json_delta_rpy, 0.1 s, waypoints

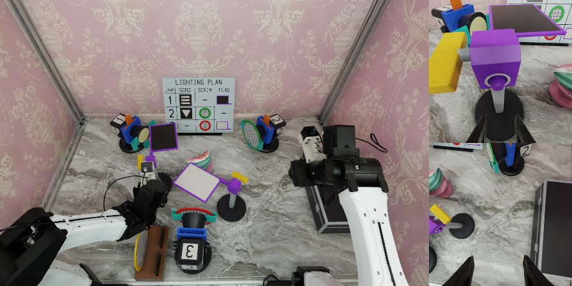R 261 -291 274, 54 12 -84, 14 -99 -4, 55. L 335 158 106, 89 7 -44, 8 -100 -1, 31. Camera -127 -39 879, 63 -1 -77, -1 -100 1

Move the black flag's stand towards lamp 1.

{"right": {"position": {"x": 4.0, "y": -4.0, "z": 10.0}, "rotation": {"roll": -1.5, "pitch": -7.2, "yaw": 6.2}, "grip": 0.59}, "left": {"position": {"x": 6.0, "y": -0.1, "z": 8.0}, "rotation": {"roll": -0.8, "pitch": -2.4, "yaw": 1.9}}}
